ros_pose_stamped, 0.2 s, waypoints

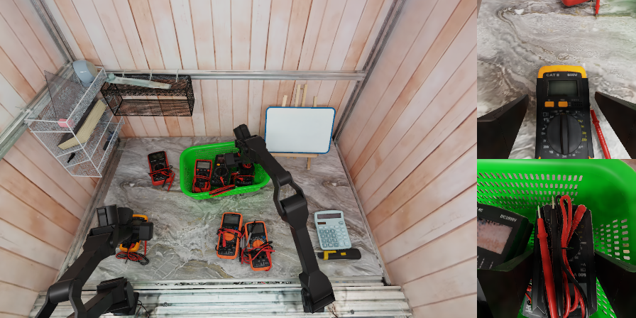R 533 -97 81, 43 7 -90, 17 -99 0, 60. L 256 339 39, 58 2 -81, -4 -100 -5, 86. Camera -116 -59 907, 63 -1 -78, -1 -100 0
right_pose: {position: {x: 0.5335, y: -0.0974, z: 0.0808}, orientation: {x: -0.971, y: -0.082, z: -0.224, w: 0.019}}
right_gripper: {position: 0.0602}
left_pose: {position: {x: 0.2556, y: 0.3390, z: 0.0392}, orientation: {x: -0.951, y: 0.027, z: -0.306, w: 0.019}}
left_gripper: {position: 0.0856}

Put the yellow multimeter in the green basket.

right_pose: {position: {x: 0.5337, y: -0.0965, z: 0.0779}, orientation: {x: -0.972, y: -0.082, z: -0.219, w: 0.019}}
right_gripper: {position: 0.0200}
left_pose: {position: {x: 0.2556, y: 0.3391, z: 0.0346}, orientation: {x: -0.952, y: 0.026, z: -0.304, w: 0.021}}
left_gripper: {position: 0.0860}
